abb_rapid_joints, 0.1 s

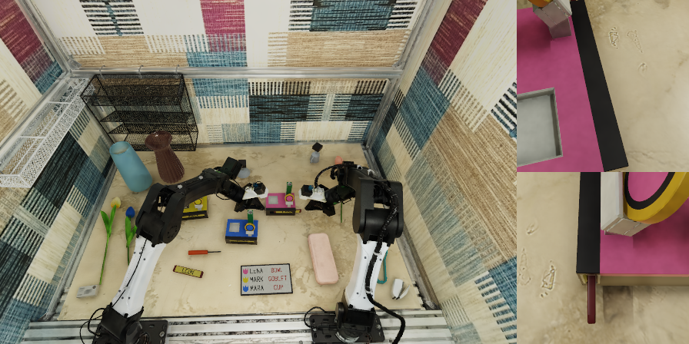R joints -8 121 82 -54 -42 -99, 385 -251 39, 5 67 -74, 100 -4 3, 0. L joints -30 143 110 -35 51 65, 397 -75 32, -20 -79 -58, -97 25 -1, 0. Camera -116 -60 887, 62 -1 -78, -3 -100 -1
T_ROB_R: MoveAbsJ [-8.3,121.1,81.5,-53.6,-42.3,-99.1], vmax, fine, tool0;
T_ROB_R: g_MoveTo 0.0;
T_ROB_L: MoveAbsJ [-29.8,142.6,109.8,-35.5,51.0,64.9], vmax, fine, tool0;
T_ROB_L: g_MoveTo 0.0;

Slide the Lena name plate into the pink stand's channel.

T_ROB_R: MoveAbsJ [-8.6,123.4,81.6,-54.7,-45.0,-100.6], vmax, fine, tool0;
T_ROB_L: MoveAbsJ [-30.1,141.9,108.2,-34.2,50.8,63.9], vmax, fine, tool0;
